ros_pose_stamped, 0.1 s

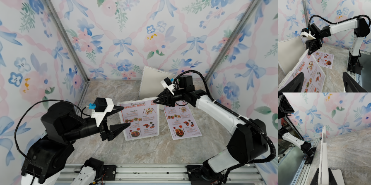R 304 -17 289, -18 97 -13, 93 13 -36, 13. L 143 132 417, 40 -90 -19, -91 -41 2, 69. Camera -51 74 797, 63 0 -78, 0 -100 0
right_pose: {position: {x: 0.3043, y: -0.0165, z: 0.2894}, orientation: {x: -0.578, y: -0.482, z: -0.321, w: 0.575}}
right_gripper: {position: 0.0127}
left_pose: {position: {x: 0.1426, y: 0.1317, z: 0.4167}, orientation: {x: 0.651, y: -0.414, z: 0.529, w: 0.353}}
left_gripper: {position: 0.0692}

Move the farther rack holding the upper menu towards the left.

right_pose: {position: {x: 0.3241, y: 0.0099, z: 0.3201}, orientation: {x: -0.542, y: -0.500, z: -0.321, w: 0.594}}
right_gripper: {position: 0.0000}
left_pose: {position: {x: 0.1478, y: 0.1386, z: 0.4254}, orientation: {x: 0.661, y: -0.383, z: 0.560, w: 0.321}}
left_gripper: {position: 0.0704}
